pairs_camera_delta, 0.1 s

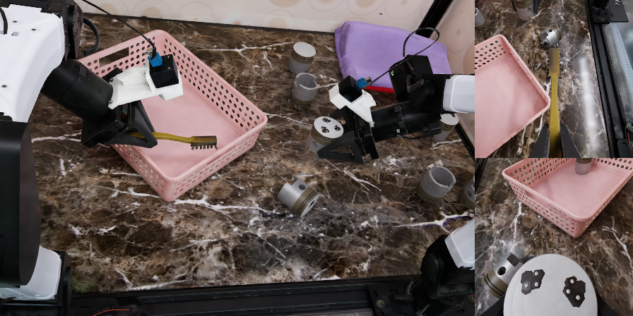R 160 -33 864, -91 25 33, 6 -72 70, 55. L -128 -30 662, 57 45 69, 14 77 -62, 10. Camera 703, 19 -63 -76

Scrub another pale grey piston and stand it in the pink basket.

R: position x=-51 y=+1 z=-40 rotation rx=+2.9 ry=+0.1 rz=-0.6 grip=-41 | L: position x=+0 y=+0 z=+0 rotation rx=-0.1 ry=+0.0 rz=+0.0 grip=-10
